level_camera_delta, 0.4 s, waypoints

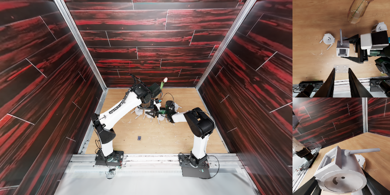R 14 652 386, -99 8 10, 13 34 93, 72. L -2 538 347, 3 94 33, 100 -1 -7, 32. Camera 795, 0 78 63, 100 1 0

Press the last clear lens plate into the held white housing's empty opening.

R488483502509494508459 L500516509500498502490
